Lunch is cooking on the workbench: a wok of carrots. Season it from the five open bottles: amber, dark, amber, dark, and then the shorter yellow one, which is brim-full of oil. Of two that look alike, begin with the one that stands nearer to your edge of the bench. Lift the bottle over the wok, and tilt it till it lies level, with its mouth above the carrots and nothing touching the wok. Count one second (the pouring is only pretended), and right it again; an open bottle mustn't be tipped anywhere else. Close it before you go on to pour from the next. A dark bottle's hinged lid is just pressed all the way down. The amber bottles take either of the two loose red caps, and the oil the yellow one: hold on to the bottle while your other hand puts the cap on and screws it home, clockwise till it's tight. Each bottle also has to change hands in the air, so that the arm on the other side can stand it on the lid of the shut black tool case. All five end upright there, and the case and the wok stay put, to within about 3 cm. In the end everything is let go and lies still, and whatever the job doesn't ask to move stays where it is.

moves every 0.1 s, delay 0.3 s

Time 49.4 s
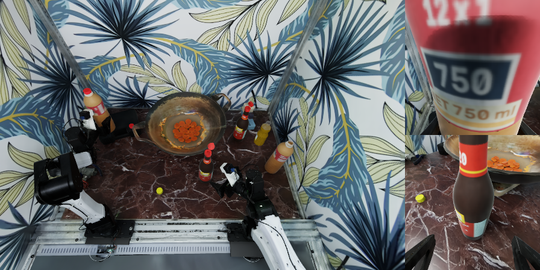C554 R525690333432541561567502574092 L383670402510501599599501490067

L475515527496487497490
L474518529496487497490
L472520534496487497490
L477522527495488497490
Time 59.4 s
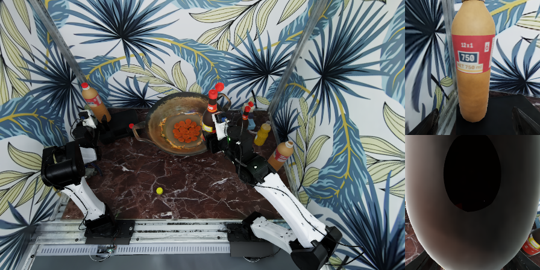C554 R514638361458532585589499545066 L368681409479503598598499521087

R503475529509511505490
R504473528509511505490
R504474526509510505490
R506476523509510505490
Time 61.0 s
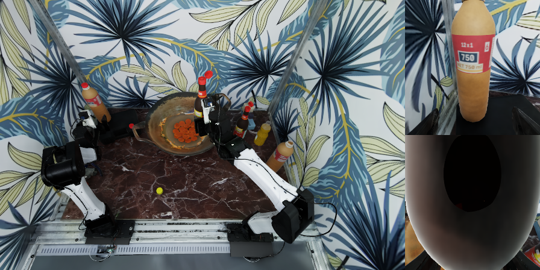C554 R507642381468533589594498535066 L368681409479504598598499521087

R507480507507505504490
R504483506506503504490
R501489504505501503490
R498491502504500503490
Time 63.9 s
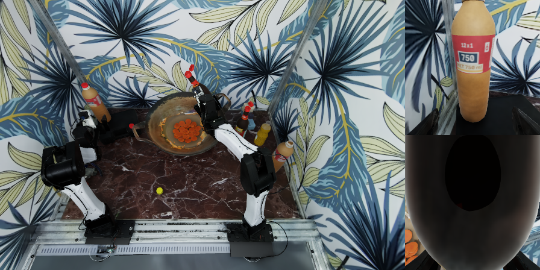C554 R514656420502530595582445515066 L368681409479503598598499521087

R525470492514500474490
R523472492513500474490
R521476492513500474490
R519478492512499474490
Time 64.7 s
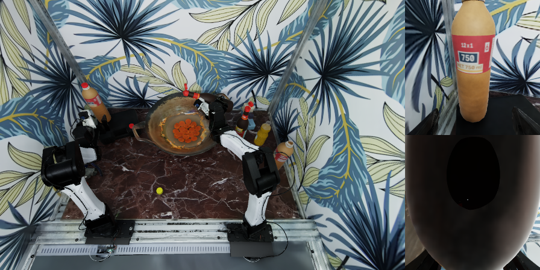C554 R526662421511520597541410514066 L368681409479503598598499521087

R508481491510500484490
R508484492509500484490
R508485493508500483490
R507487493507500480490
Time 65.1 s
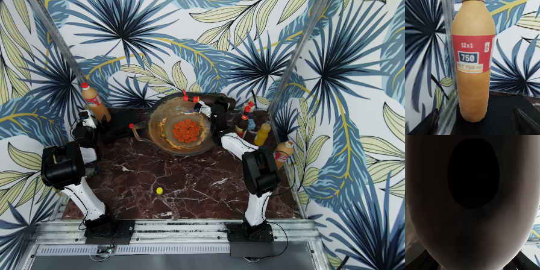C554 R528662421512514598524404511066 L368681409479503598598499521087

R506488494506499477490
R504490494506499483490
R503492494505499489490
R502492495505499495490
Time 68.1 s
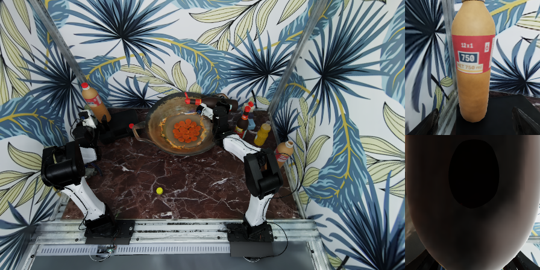C554 R531662419513516598525404513066 L367681409479503598598499521087

R477479499499501531490
R477482498498501531490
R475482498498501531490
R474483498498501531490
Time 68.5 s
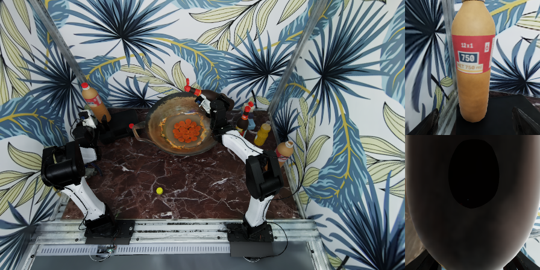C554 R526655418509520598553416512066 L367681409479503598598499521087

R473485499498501531490
R472487500498501531490
R471491501497502530490 L514498493497508499492
R469495502497502530490 L527496487494516498492
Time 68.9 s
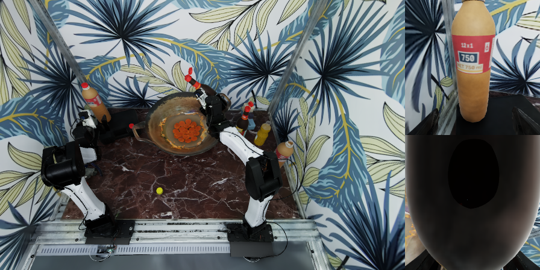C554 R519651417504524597575435513066 L367681409479503598598499521087

R468501503496501529490 L537492479492522498484
R468507504495501527490 L543494474490525498489
R474515506495500520490 L537504478490521498494
R473516504494498518490 L538510477488521498488
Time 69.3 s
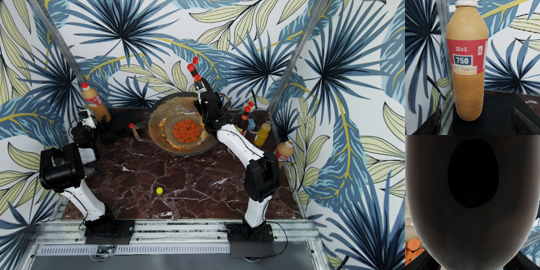C554 R512643415498524597591460512066 L371678407485504599599498515077

R471515500494496518490 L539513475487522498488
R472512500495496516490 L535512476488520498493
R471509487496492512490 L534507476490520499488
R472507476497488509490 L535509476490520499488
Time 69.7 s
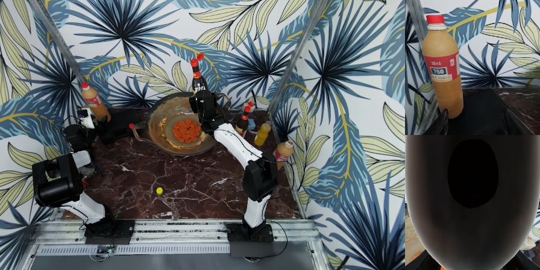C554 R505642414492525596598483513066 L381671401505508600600498495060

R474506466497485507490 L535510475490521499493
R479500458499484505490 L535508474491521499488
R482488455502483505490 L535506474491520499488
R485483454504483504490 L535504474492520500494
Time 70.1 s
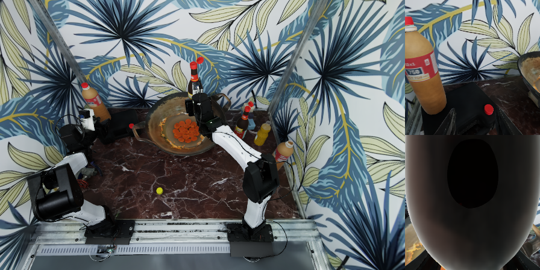C554 R498646409481529594598495521066 L390668395522514596597497478046

R487482467505487504490 L528505480493516500500
R486486468504487502490 L528502481494517500488
R484492467504485501490 L529501480494518500488
R483499460502483500490 L533499477495519500493
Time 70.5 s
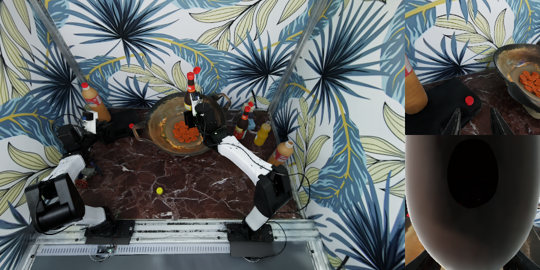C554 R495647394466532589593500536066 L398667388538519590592495462034

R484500468502485499490 L528499481496516500500
R483497467503485499490 L530500480496517500491
R484497464503484499490 L531500479496518500491
R484501458502483498490 L536499476495520500495
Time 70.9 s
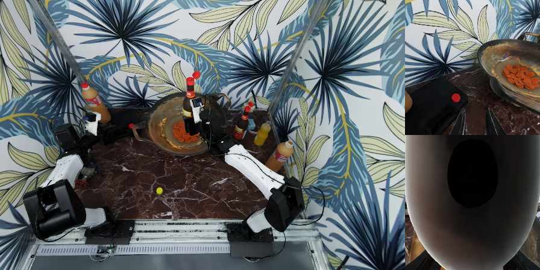C554 R493645382455530584588503547066 L404666383549523584587495450023

R485502467502485498490 L531499480496517500500
R483504466502484498490 L532499479497518500500
R483508464502483498490 L533500477496519500500
R482513458501481498490 L537499474496521500500
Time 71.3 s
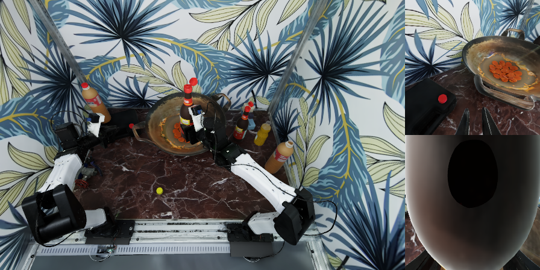C554 R491642370443528577581503558066 L411664378560526576579494439014

R483510468501484498490 L530499478497517499500
R481511468502483498490 L531500476497518499500
R481514467503482499490 L534500474496519499500
R480519463503481499490 L537497473496521500500
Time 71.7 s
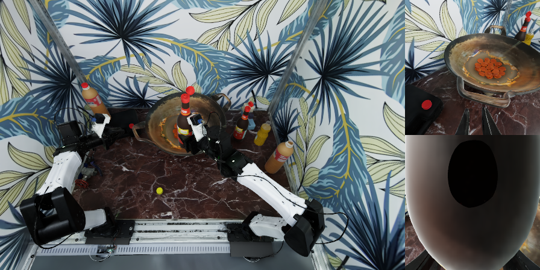C554 R489643358433527569572504569066 L419662374570528566570495428014

R477523463504478500490 L540497470496523500500
R475522465505476502490 L540500468495524500500
R477517472506478503490 L535504470494521499500
R477521477507478504490 L533505470493521499500
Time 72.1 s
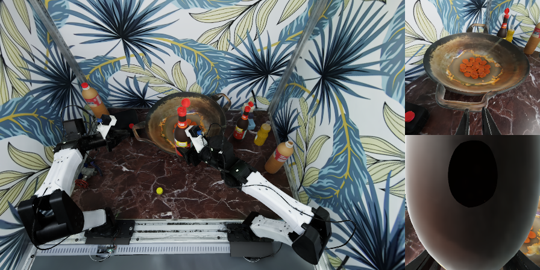C554 R487648347423528558561504579066 L427660368578531554558496418014

R477523480508477505490 L532504469493521499500
R478525482509477505490 L533501470494521499500
R480531487507478503490 L531501470494521499500
R482536493506479502490 L529501470494520499500
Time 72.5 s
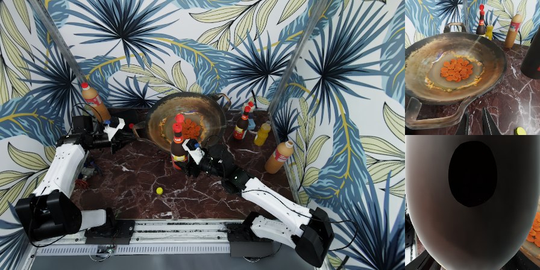C554 R484658338414528543546505589066 L437659361586534538541498409014

R484542496505480501490 L528500470494520499500
R486533495504484501490 L522501475494516498500
R487535494503484500490 L520500475494516499500
R489533493503484501490 L519500476494515499500
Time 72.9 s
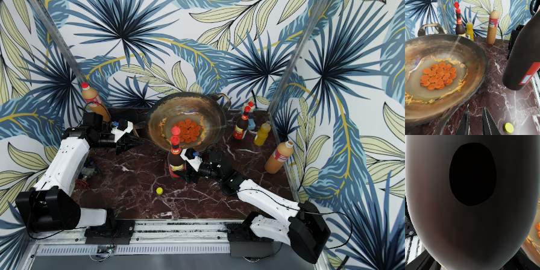C554 R481668334408525529531504595066 L446658354590538521523499403014

R490534495503485501490 L520499476494515499500
R492537495501486499490 L518500477493514500500
R493532493500488498490 L513502482493511500500
R494521492501489499490 L513502483494510500500
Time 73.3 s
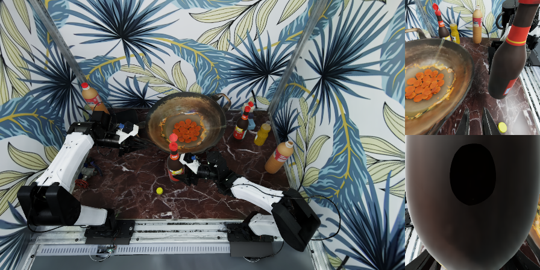C554 R479678334405525520521503598066 L452656349592539508508501400014

R495515491501491500490 L512503483494510500500
R496513492500492500490 L513502484494510500500
R497515492499493499490 L511502486494509501500
R497518492498493498490 L510503487494508501500
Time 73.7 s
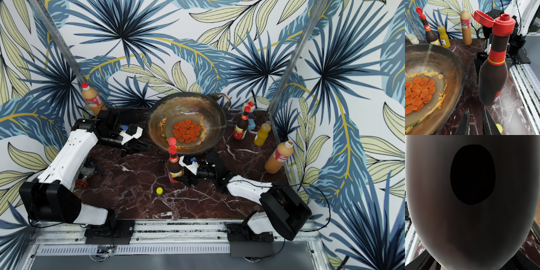C554 R478683334405526515516503599066 L456655345592540499498502400014

R498520492497494497490 L509503487494508501500
R498518493497495497490 L509504487494508501500
R499513495498496498490 L509504488493507501500
R499506497 L507505490493506501500
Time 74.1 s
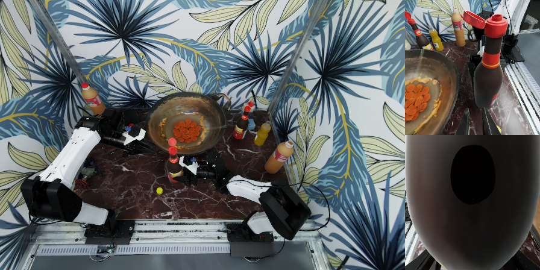C554 R477683334404524513514501599066 L459654343591540493490504401014

L504505492493504501500
L503505493492503501500
R500498501 L503506493492502501500
L503505493492502500500
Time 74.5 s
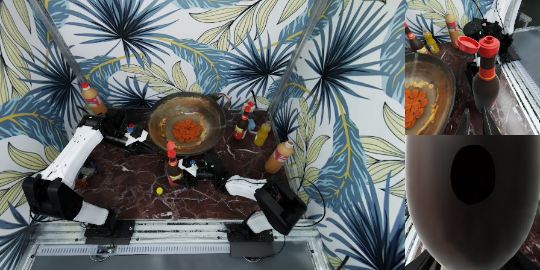C554 R477687332404527509510503599066 L460653341590541489485505401014

L503505493492502500500
L502505494493502500500
L501503496495501500500
L501501497497501499500
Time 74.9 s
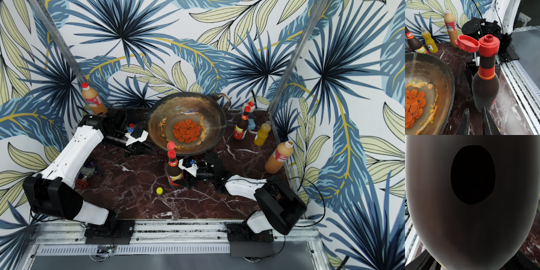C554 R477687332404526508509503600066 L461654341590541487484503401014

L501499498
hold
hold
hold
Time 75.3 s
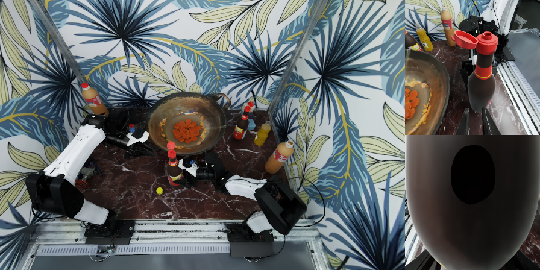C554 R477687332404526508509503600066 L461655339590542484483498401014

hold
L513493507502500499500
L525488513504500499500
L533484519505499499500
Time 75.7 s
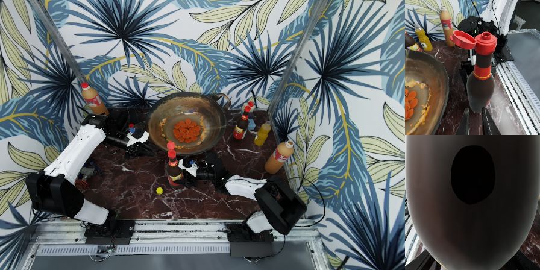C554 R477687332404526508509503600066 L461655339590541483483498402014

L536479520503497499500
L537478519499495501500
L529482516498495502500
L519479511498494503500
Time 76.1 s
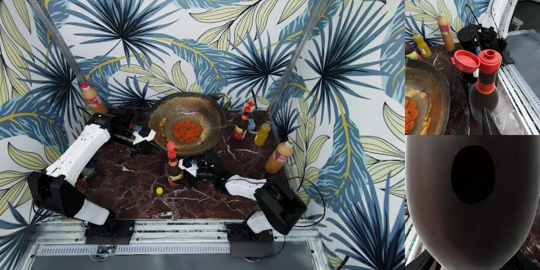C554 R477687332404526508509503600066 L469652340590540481479500402014

L510475508498494503500
L507470503501495502500
R499502499 L507467497504496500500
R500504498 L505477489503497501500
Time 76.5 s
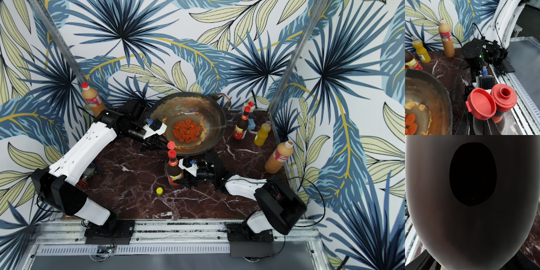C554 R477686333404525509510502600066 L477646342590540480480496402014

R500504499 L502486485502496501500
R500503499 L500490482504496501500
R500503499497501498490 L500492478504497500500
R501504501496502498490 L501498479503498500500
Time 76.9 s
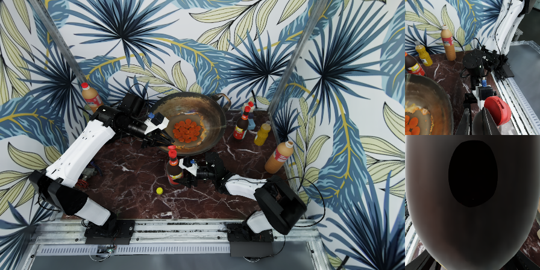C554 R477686333403524509510500600066 L480639340590539481481496402014

R501503503496503498490 L502503481
R502503505495504498490 L502509483499499500500
R502502506496505499490 L501513484
R502500508496505500490 L500509486497501501500
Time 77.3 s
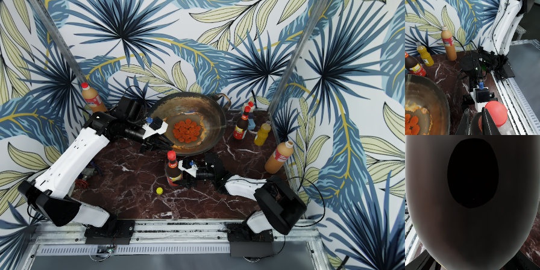C554 R477686331403525506506499600066 L480638336590540485484500401014

R502497509497505501490 L500505485497501501500
R502496510498506501490 L500501485496502502500
R502496510498506501490 L500501485496502502500
R502496510498506501490 L499492483495502502500
